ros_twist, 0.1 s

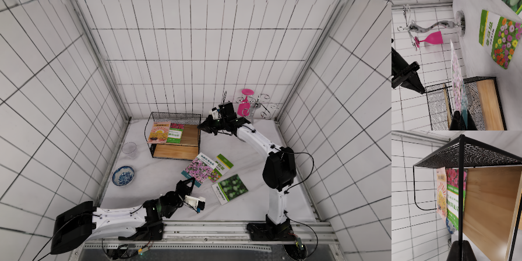R 452 29 244, 29 82 -49, -2 -51 -86, 5. L 191 65 152, 80 -56 -22, -14 17 -97, 3. Camera -124 47 889, 65 0 -76, 0 -100 0

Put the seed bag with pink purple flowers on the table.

right_twist: {linear: {x: 0.000, y: 0.000, z: 0.000}, angular: {x: 0.00, y: 0.00, z: 0.00}}
right_gripper: {position: 0.000}
left_twist: {linear: {x: 0.061, y: -0.062, z: -0.111}, angular: {x: 0.02, y: 0.01, z: -0.46}}
left_gripper: {position: 0.000}
